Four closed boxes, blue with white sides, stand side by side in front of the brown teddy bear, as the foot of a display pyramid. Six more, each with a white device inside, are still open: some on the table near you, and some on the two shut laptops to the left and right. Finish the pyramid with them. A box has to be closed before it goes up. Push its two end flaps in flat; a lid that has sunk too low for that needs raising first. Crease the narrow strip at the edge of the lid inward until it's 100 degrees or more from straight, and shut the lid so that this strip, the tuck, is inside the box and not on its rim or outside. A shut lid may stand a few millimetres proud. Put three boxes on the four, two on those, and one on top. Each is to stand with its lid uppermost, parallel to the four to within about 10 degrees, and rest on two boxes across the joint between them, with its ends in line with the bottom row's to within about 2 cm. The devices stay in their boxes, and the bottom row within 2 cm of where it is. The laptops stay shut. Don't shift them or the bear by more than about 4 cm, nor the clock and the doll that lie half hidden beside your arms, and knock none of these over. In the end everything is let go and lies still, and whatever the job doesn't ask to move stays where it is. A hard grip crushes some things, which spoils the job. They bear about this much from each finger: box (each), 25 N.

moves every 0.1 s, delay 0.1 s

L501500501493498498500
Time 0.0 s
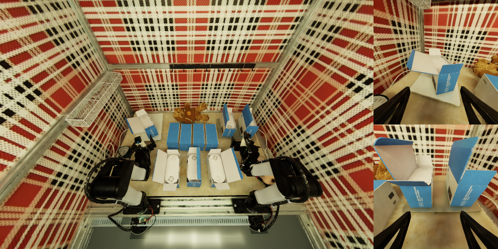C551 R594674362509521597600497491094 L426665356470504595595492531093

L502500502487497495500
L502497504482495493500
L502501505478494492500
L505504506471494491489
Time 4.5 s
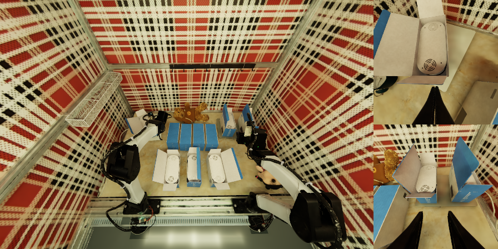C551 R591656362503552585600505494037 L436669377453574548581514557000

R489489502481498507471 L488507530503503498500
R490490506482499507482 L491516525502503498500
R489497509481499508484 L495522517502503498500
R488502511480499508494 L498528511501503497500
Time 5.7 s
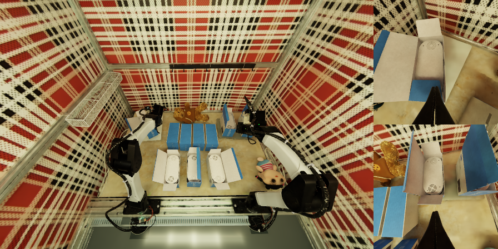C551 R587652368495574567599514492000 L433663387454572552581510557003

R499497501 L487494506501495511516
R499498501 L485495509502494515508
L487496508502495513506
L490491508502496511513
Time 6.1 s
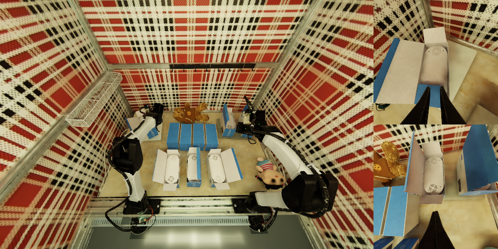C551 R586652368495574568599514492000 L428663388443566549576519562018

L493486508504497509513
L494484509504497508507
L493488506503498508500
L494490506502498507500
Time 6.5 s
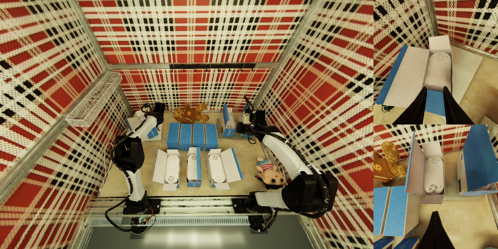C551 R586652368495574568599514492000 L427659390437560549572523565031

L494492505501498507500
L495492506501498506500
L497494504501499504500
L498497502
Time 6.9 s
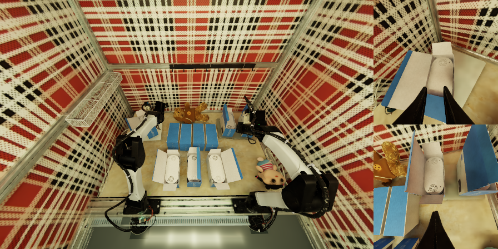C551 R586652368495574568599514492000 L425657392432556548569525568031

hold
hold
hold
L493499513500499505508
L486499524501497508508
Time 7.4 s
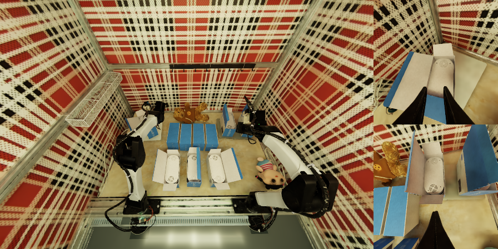C551 R586652368495574568599514492000 L425656392431555548569527568034

L480499533502496510513
L477499535502495512509
L472496535503494512512
L470492535504493513508
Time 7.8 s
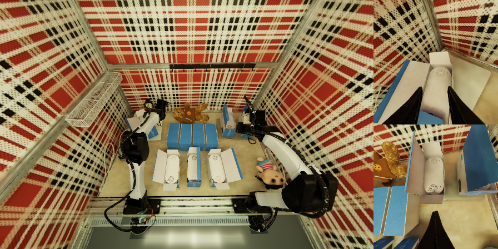C551 R586652368495574568599514492000 L421657403425547546563533570050

L471494534504493512512
L471497533504493512508
L473507529502495509505
L475516525501497506500
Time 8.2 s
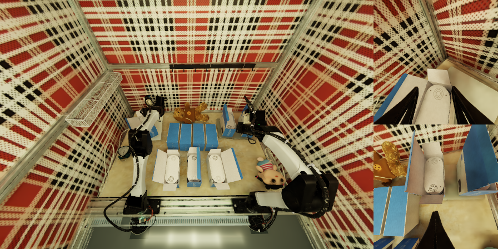C551 R586652368495574568599514492000 L414657415417536543555537575062

L476523523500499503500
L477525523
L483516517
L490508510
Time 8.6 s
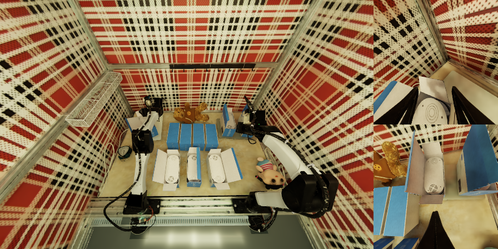C551 R586652368495574568599514492000 L407666420415534541552540575062

L492502504503501499500
L491499501504501498500
L488501498503501498500
L485497496503501498500
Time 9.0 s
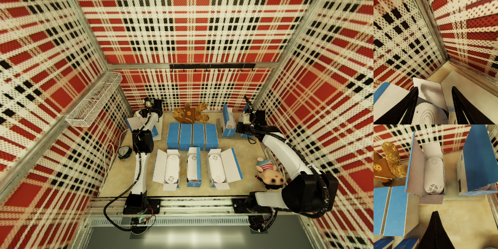C551 R586652368495573568599514492000 L406670421415534540552542574062

L488471491504501498500
L491451486503500498500
L497451480502500498493
L506455475503501498493
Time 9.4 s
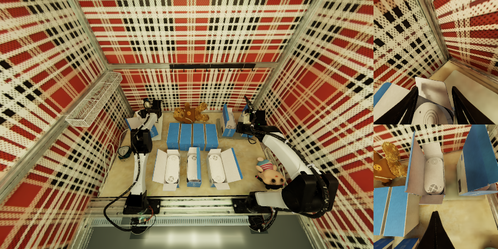C551 R586651368495573568599514492000 L405665418415534541553542574060

L514471474504500499473
L517488476504500499477
L516508486505500499475
L510523493505499499487
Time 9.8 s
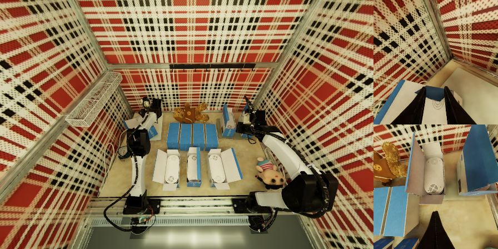C551 R586651368495573568599514492000 L410663411416535542554543573028

L502527497506498499493
L497527500507498499500
L496536500506498499500
L497531499
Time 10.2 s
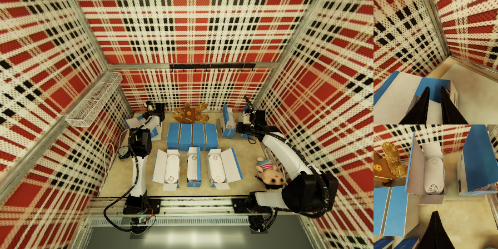C551 R586651368495573568599514492000 L412667411415530542552538577021

L497525498498501497500
L497509497494502497500
L497492496494502497500
L497476495494502497500
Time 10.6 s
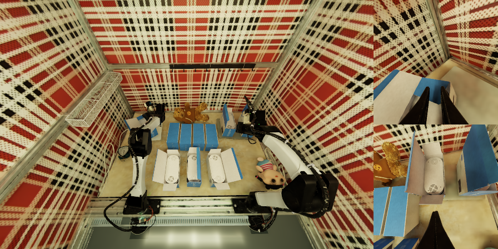C551 R586651368495573568599514492000 L412667411414530542551537578021

L497459494496502497500
L500451490496504492506
L503448485495506488506
L507449478493509484513
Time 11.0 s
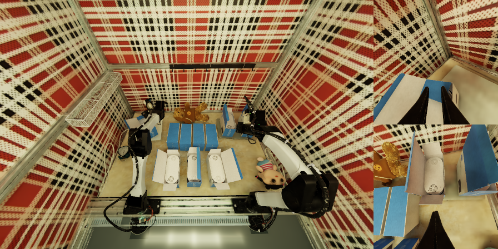C551 R586651368495573568599514492000 L413659410416536542554542573026

L509454474491510481510
L511462471489511479515
L511468470487511478510
L510483473488510480514
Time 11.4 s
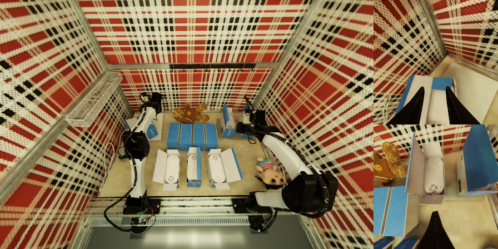C551 R586651368495573568599514492000 L416646405427552546567538564045

L508494477489508483509
L508502480491507485505
L508502485493506486500
L506498488496505488500
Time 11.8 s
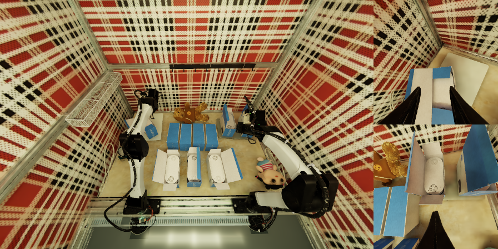C551 R586651368495573568599514492000 L419648400438565543576536555053

L503492491499503491500
L501490494501502493500
L500487495502501495500
L499486496503500496500
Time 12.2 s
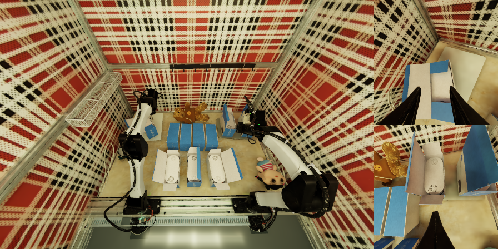C551 R586651368495573568599514492000 L420649399442570542579534552053

L498486496503500496500
L498488497503500497500
L499489497503500498500
L500491499
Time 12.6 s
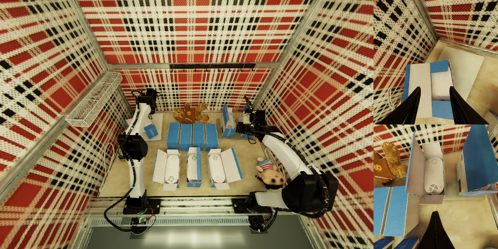C551 R586651368495573568599514492000 L419647398444571543579531552053

L501496500
L501502501
L501505502
L501505502
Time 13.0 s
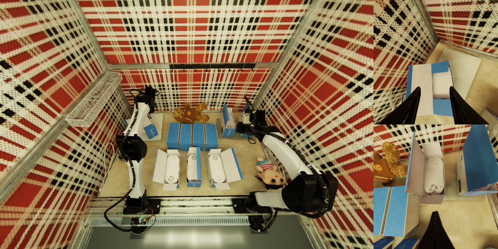C551 R586651368495573568599514492000 L420644398444570544580530553053

L501505502
L501505501
L501505501
L501505501
L501504501
L500503501
L500502501
L500503501
L490497492503499495500
L479491484506498491500
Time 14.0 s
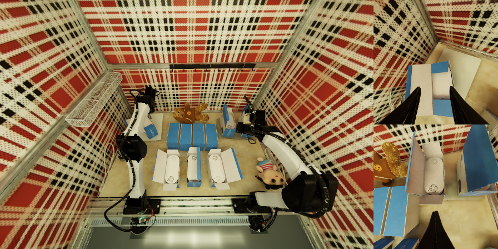C551 R586651368495573568599514492000 L420646398445571544580530553053

L470494478510498486500
L464487481516497484500
L467489487520498483500
L473495494520499483500
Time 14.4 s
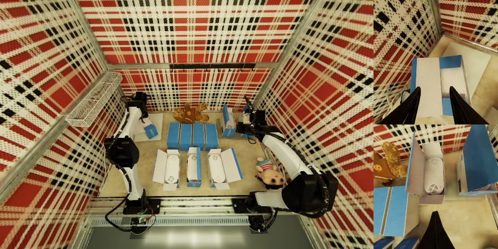C551 R586651368495573568599514492000 L407649387452576544580517558053

L477502497519501483500
L477504497519501483500
L475501496519501483500
L475497496520501484500
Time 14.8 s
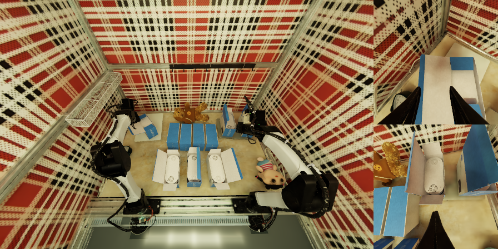C551 R586651368495573568599514492000 L398657382463578550578497562053

L484503503518501488500
L495514509515503492500
L502516513512503495500
L507518515510504497500
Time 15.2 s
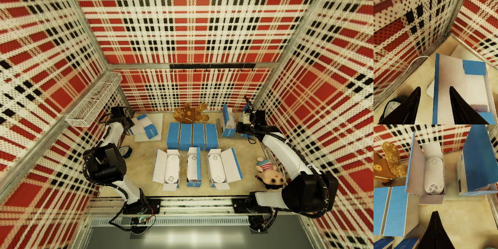C551 R586651368495573568599514492000 L393665379470576557576483563053

L506517517508503499500
L509508519507502500500
L512502520505502500500
L515490519502502502500
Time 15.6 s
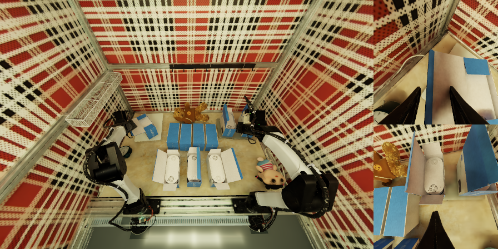C551 R586651368495573568599514492000 L395669382471574561576479561053

L513481518500501504500
L509472518498500507500
L509470518495499508500
L512476519492500510500
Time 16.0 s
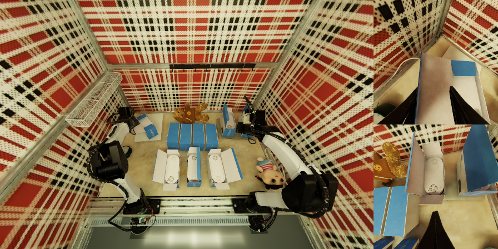C551 R586651368495573568599514492000 L398661388468572562577483561053

L515484519488500512500
L514494517484499514500
L511500515482499516500
L509502514481498518500
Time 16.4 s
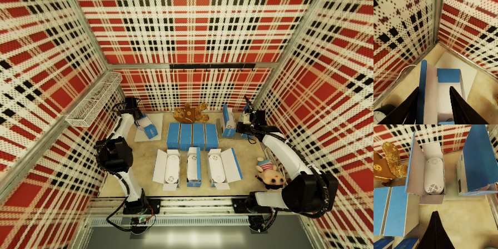C551 R586651368495573568599514492000 L404655397460572557579496561053

L507503512480498520500
L494502498483498516500
L482503482486499512500
L478515475486499511500
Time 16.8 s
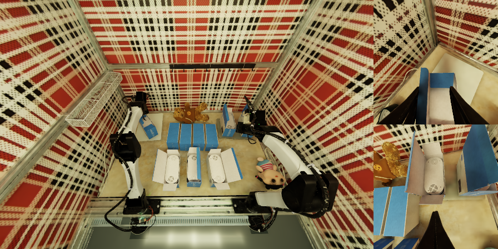C551 R586651368495573568599514492000 L408656402450572548579515560053

L477521480487498513500
L483517487488499517500
L489517493487500519500
L493514495489500514500
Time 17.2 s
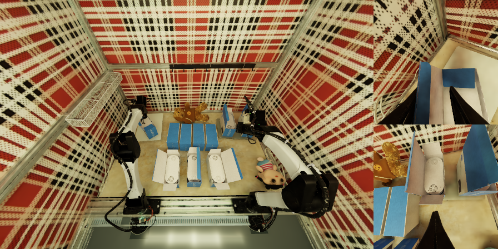C551 R586651368495573568599514492000 L401661397439569538574532559053

L497512497491500509500
L502502500494501504494
L507493503495501501494
L513491505500502494494
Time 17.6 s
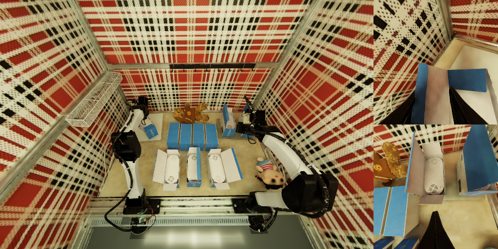C551 R586651368495573568599514492000 L400660397434567535571539558048

L519491505505502487500
L521499503508501481500
L523499504511501478500
L524496505514501476500
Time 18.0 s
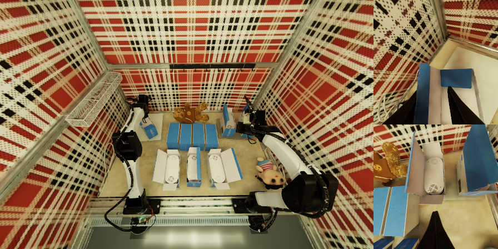C551 R586651368495573568599514492000 L405661399443572539576527560046

L524492506516501476500
L519492505512501481500
L516493506509501487494
L513494505507500493494
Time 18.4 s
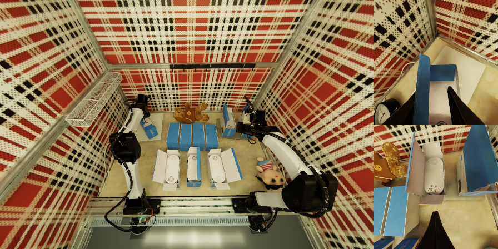C551 R586651368495573568599514492000 L410660400455576547578508562045

L515495506506501495500
L515495505505502496500
L517496506505502497500
L516495505504502498500
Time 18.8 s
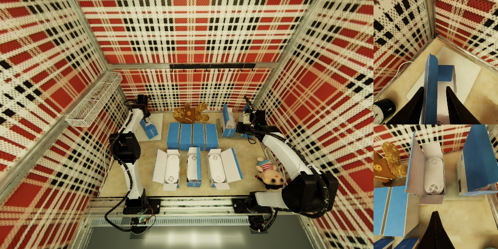C551 R586651368495573568599514492000 L412661401457576549578503563041

L512493504504502499500
L508491503504501499500
L504491502503501499500
L503490501503501499500
